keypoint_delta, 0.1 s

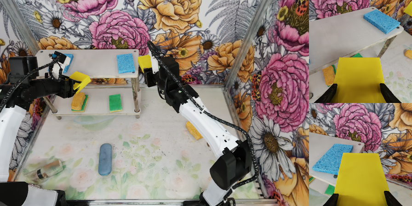R -8 487 596, -37 26 89, 92 0 39, 57. L -304 490 513, 41 52 75, 88 -2 -47, 58. Camera 880, 1 77 64, 100 -1 0

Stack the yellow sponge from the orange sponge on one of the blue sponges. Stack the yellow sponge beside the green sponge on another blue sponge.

R478480507515491512499493499 L479476515461495536470490504
